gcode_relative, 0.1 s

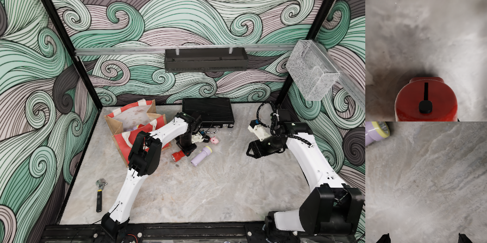R 279 -265 169, 28 29 -92, 37 -91 -18, 58. L 378 28 16, -1 1 -100, -84 -54 0, 35. Camera -161 25 879, 66 2 -75, -1 -100 -3

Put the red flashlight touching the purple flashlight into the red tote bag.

T1 G91 G1 X0.0 Y0.0 Z0.0 A0.0 B0.0 C0.0 S58.7
T2 G91 G1 X1.1 Y-0.1 Z5.7 A-0.3 B-0.2 C0.0 S17.6
